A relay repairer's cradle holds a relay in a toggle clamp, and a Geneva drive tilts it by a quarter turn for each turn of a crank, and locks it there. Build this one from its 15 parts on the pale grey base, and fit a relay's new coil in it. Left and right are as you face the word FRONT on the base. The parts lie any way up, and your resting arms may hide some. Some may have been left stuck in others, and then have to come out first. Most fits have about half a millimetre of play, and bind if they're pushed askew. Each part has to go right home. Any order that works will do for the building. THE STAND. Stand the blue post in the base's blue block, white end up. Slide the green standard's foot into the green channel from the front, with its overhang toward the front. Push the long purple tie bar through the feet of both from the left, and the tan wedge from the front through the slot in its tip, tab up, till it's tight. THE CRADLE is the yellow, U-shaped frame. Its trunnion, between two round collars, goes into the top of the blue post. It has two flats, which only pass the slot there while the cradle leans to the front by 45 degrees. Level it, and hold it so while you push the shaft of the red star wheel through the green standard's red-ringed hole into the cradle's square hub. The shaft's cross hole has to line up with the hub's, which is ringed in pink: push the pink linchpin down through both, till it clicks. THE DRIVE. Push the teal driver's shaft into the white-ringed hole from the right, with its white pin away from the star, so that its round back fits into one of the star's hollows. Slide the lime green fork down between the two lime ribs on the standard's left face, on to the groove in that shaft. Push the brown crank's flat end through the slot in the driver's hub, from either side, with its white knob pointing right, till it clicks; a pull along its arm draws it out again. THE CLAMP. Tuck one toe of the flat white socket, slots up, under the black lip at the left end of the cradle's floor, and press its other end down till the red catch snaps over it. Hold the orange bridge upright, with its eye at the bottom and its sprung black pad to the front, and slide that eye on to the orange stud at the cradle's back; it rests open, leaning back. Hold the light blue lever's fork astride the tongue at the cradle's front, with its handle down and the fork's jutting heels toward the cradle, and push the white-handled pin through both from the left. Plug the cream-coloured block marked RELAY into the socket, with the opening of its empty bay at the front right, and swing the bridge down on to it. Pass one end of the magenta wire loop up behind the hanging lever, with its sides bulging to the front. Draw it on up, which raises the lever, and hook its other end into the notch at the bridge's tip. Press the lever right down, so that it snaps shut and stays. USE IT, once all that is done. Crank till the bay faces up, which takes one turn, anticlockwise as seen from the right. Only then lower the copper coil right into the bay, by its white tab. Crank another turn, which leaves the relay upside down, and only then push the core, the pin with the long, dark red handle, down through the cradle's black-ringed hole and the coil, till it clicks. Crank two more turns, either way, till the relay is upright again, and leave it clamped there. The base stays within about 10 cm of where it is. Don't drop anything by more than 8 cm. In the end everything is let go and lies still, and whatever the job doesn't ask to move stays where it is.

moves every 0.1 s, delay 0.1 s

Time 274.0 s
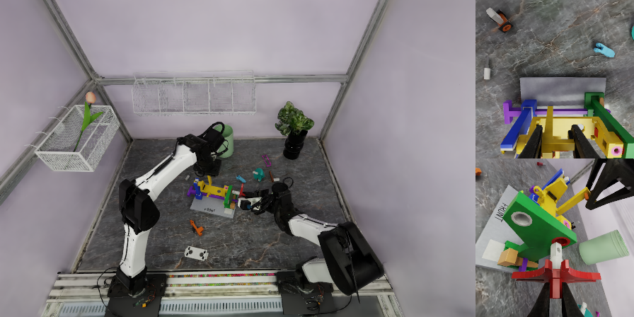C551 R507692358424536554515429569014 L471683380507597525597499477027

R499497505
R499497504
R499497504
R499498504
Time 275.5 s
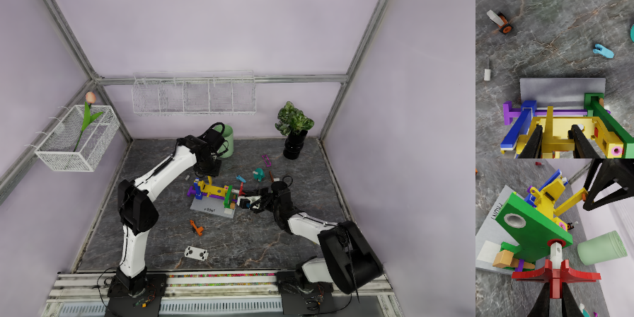C551 R506691359424536554515429569014 L471682380507596527597499477027

R496499502
R496499501
R496499501500501500490
R496498501
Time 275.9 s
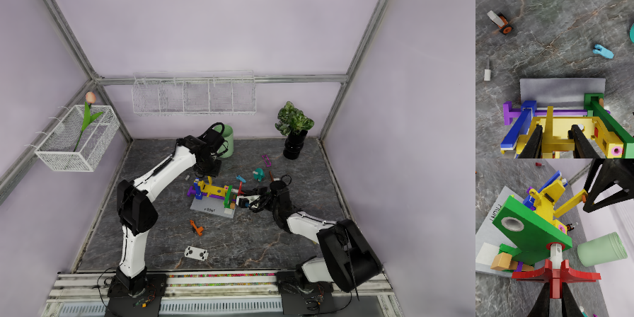C551 R505691360424536554514429569014 L471682380508596527597499477027

R496499501
R499500501
R500501500
hold
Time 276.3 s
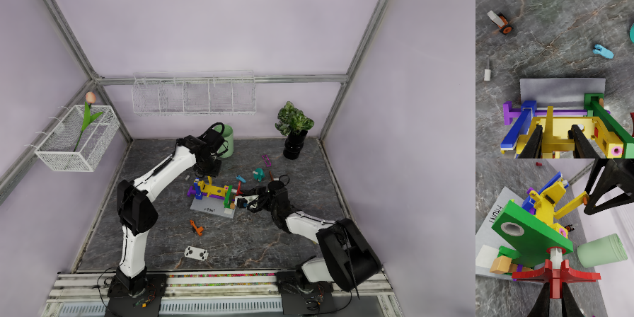C551 R504691360424537554514428568014 L471682380508596527597499477027

hold
hold
hold
R499500499
R498500499500500502490 L500500499499500501490
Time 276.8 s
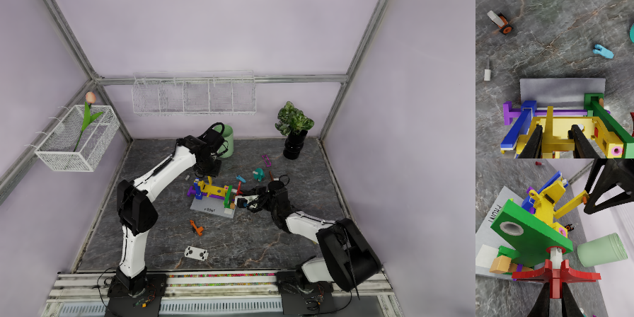C551 R504691360424537554514428568014 L471682380508596527597499477027

R497500500
R497500501
R497500500
hold
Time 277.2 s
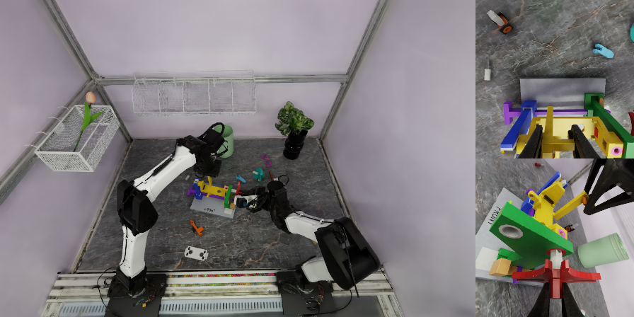C551 R503691360424536554515429569014 L471682380507596527597499477027

hold
hold
hold
hold
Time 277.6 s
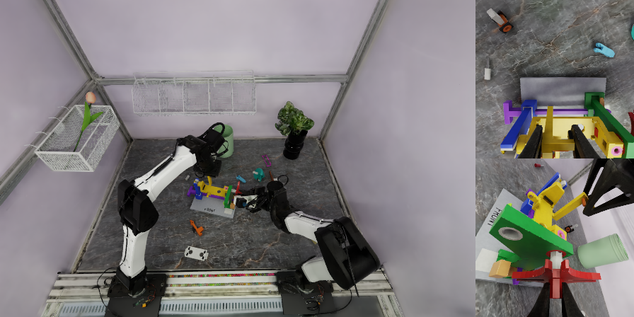C551 R503691360424536554515429569014 L471683380507596526597499477027

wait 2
R499500501 L499499501500499499490
R497500502 L497499502501498499490
R496500502 L497499502
R495499502 L498499502
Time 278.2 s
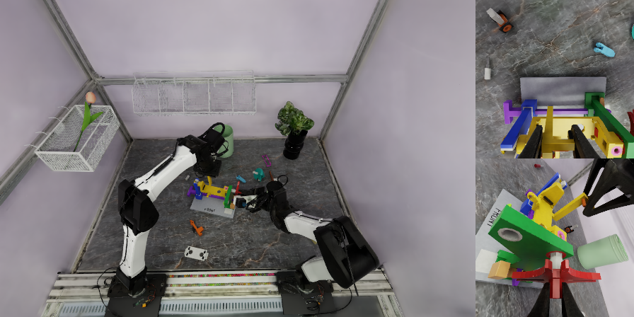C551 R502691360424536554515429568014 L471683380507596526597499477027

R495498503 L498499502
R495498503 L499500501
R496499502500500499490
R498500501
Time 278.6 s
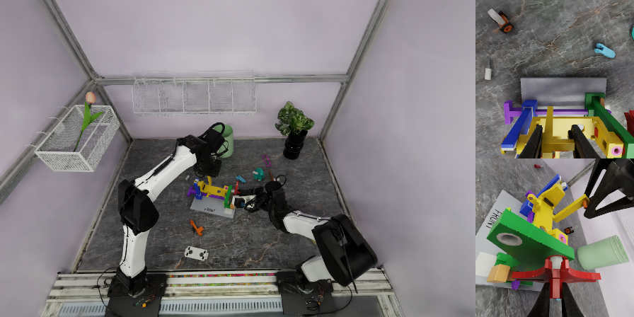C551 R501691360424535554515428568014 L471683380507596526597499477027

hold
hold
hold
hold
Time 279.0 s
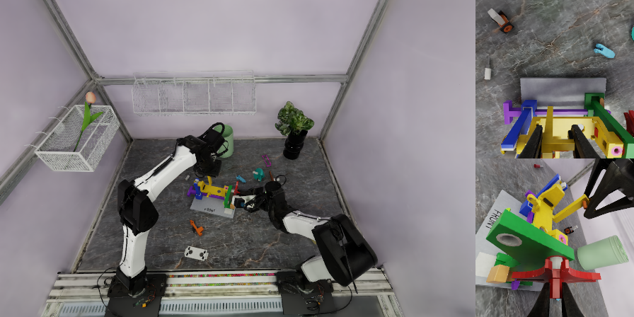C551 R501691360424535555515428568014 L471682380507596527597499477027

hold
hold
hold
hold
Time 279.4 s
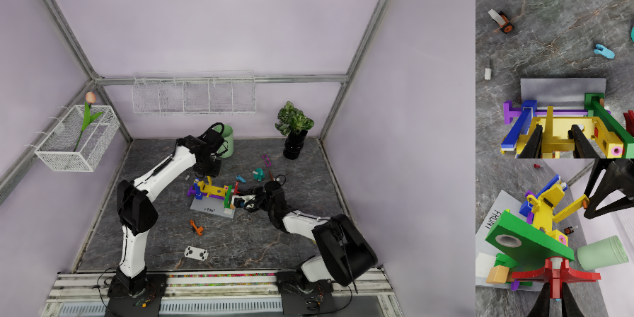C551 R501691360424536554515428568014 L471682380507596527597499478027

hold
R496501501499500499490 L500500500
R493501501 L500500499
R492501501
R493501502
R495501501
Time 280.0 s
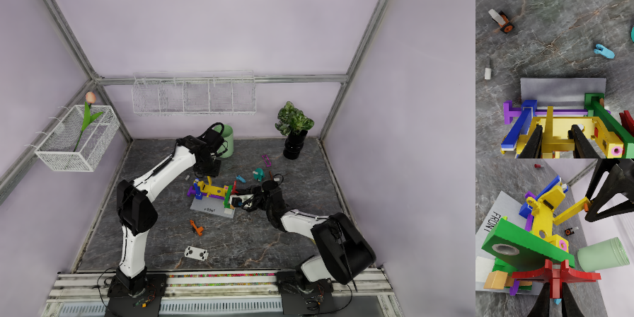C551 R499691361424536554514428568014 L471682380507596527597499478027

R494501501
R494501501
R496500501
R496500501
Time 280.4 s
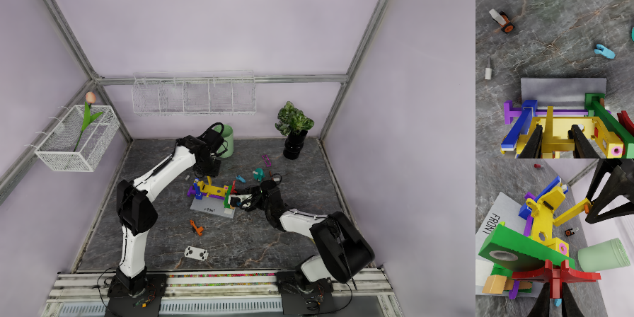C551 R498691361425537555514428568014 L471682380507596527597499478027

R496500500
R496500500
R496500500
R496500500
R496500500
R496500500
R496500500
R496500500
R496500500
R496500500
R496500500
R496500500
R496500500
R498501500500500500516 L500500500499500500515
R500502499500500499516 L500500500499500500515
R505501495499499499513 L500493496499500500514
R512501491 L499488493
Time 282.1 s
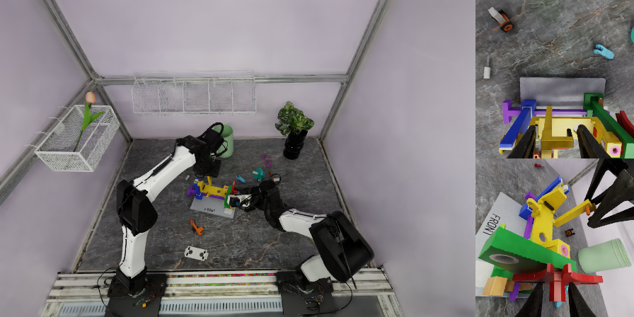C551 R497691361425537555514428568029 L471682380508596526598498479040

R512500490 L499487494
R513498487 L499482495
R515501488 L499480495
R516503488497499499500 L499481494
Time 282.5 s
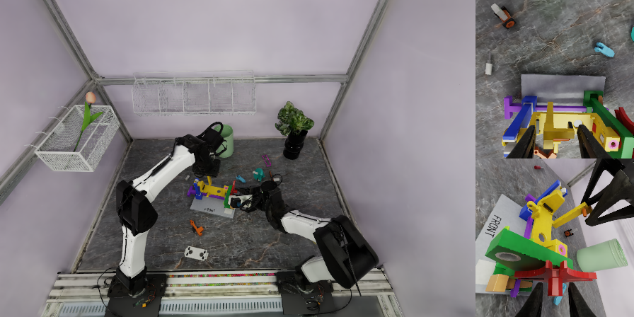C551 R499689359425536555514428568029 L470681379507596526598498480041

R512505489497498499500 L499486494500503502500
R513502488498498499500 L499484494501503501500
R515500487499499499500 L500481495501503501500
R514500489 L500484496
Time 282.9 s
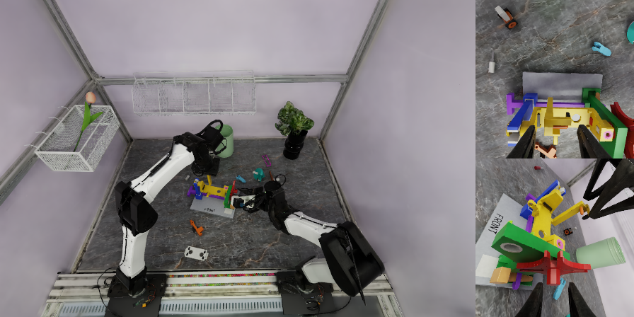C551 R501688358425536555515428568029 L470678378507596525598498480041

R510503491 L500486497
R507508492 L499494497
R506510493498499499500 L499497497
R506509493 L500496498
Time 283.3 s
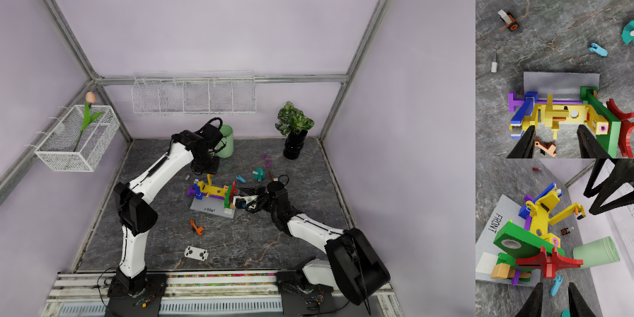C551 R503686357425535556515427567029 L470675377508596526598498480041

R506508494 L500496498
R504504495 L500497499
R502500497
R501499498
